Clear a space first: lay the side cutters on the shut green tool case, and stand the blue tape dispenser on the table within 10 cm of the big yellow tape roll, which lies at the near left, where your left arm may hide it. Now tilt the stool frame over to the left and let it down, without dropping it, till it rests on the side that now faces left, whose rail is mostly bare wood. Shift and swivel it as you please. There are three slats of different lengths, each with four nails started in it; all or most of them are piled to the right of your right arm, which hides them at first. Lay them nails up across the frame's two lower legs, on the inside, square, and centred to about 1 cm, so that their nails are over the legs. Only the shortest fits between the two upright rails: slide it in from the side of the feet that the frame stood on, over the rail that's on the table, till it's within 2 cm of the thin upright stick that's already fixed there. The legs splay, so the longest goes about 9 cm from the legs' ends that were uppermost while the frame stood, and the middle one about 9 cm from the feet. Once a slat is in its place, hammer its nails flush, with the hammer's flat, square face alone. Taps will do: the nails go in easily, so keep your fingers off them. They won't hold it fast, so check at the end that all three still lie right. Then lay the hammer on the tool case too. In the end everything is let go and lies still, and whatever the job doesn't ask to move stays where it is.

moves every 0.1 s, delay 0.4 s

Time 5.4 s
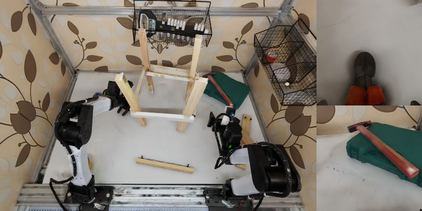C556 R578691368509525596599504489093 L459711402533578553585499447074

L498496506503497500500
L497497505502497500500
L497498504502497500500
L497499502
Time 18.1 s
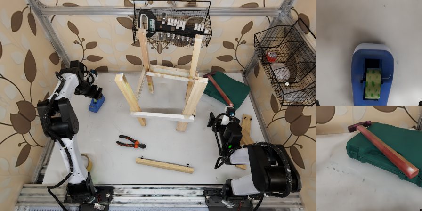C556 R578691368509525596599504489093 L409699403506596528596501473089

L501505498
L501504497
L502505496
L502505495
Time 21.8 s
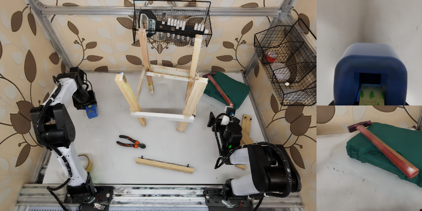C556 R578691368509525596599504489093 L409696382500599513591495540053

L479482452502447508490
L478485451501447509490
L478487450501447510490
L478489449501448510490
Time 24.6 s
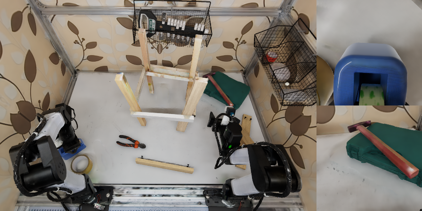C556 R578691368509525596599504489093 L395703329480597485439499579053

hold
hold
hold
L500507504502500500490
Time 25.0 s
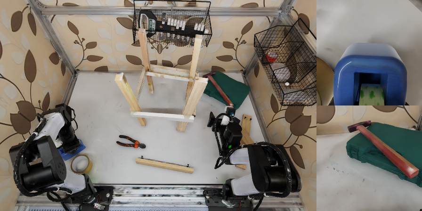C556 R578691368509525596599504489093 L394703328479597484439500579053

L499516506503500500490
L500521504
L501522502501500499490
L500516504
L500510506
L500507507
L500506506
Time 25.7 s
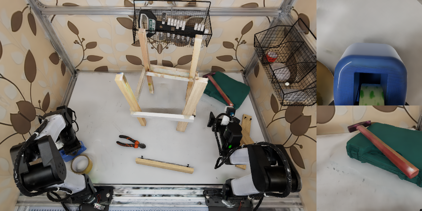C556 R578691368509525596599504489093 L395706327479597484439500579053

L501506504
L501506504
L501505503
L501503502
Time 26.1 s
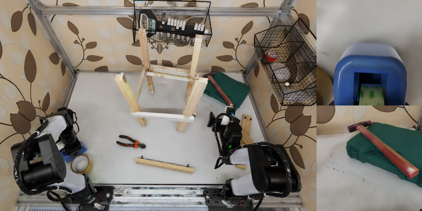C556 R578691368509525596599504489093 L394708328479597484439500579053

L502502501
L502501500
L502501500
hold
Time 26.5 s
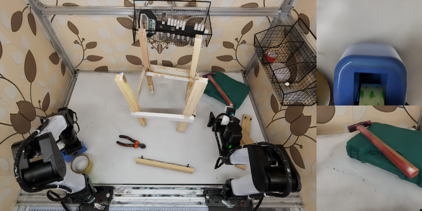C556 R578691368509525596599504489093 L394709328479597485439499579053

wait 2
L501500500500500499515
L501500500500500500515
L501500500500500500514
hold
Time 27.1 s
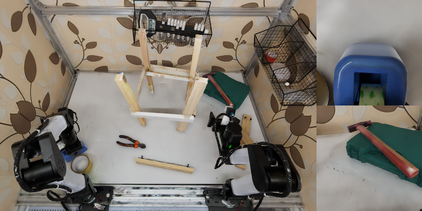C556 R578691368509525596599504489093 L394709329479597485439499579053

hold
hold
R491511485491498498500 L502487495497501499500
R483522470483496496500 L504474489495501498500
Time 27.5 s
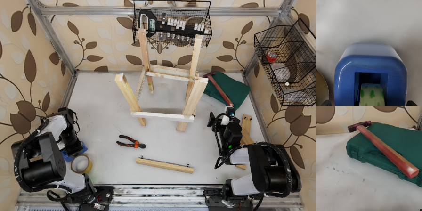C556 R578691368509525596599504489093 L394709329480597485438499579067

R469516457483491494500 L502462495497507499500
R462511452485488492500 L501455502501512500500
R455504450489483492500 L505453503507524503500
R452501450492481492500 L511452502510534504500
R446500451495476494500 L516453500513541507500
R441502452496473494500 L517455500514544509500
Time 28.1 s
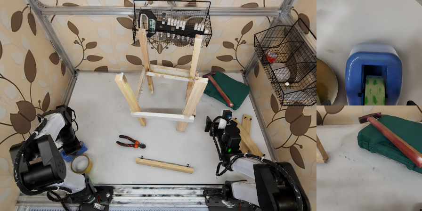C556 R573691362504531595600502495093 L395704328480597483439502579067

R436507456494471494500 L519461500514545510500
R432508459493469494500 L520465500514546511500
R430508467491470492500 L522467501515546513500
R427498474492471493500 L524467503516546514500
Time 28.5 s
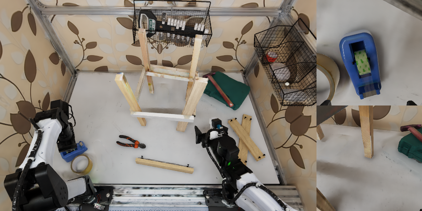C556 R551682346477526594597499524093 L398687330473596507467484593067

R422495481492473494500 L526466506518546516500
R419495484492473495500 L527465509520545517500
R417496490493475497500 L528463510521545519500
R416496493494476499500 L529462510523544520500
